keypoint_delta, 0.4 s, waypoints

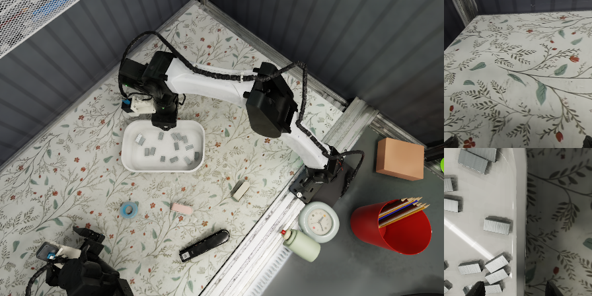R -168 690 283, -16 98 -11, 1 11 99, 42. L -421 697 -78, -84 39 37, 45 16 88, 96. Camera 760, 0 96 27, 100 0 0

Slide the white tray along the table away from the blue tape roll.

R497512500498500505498499496
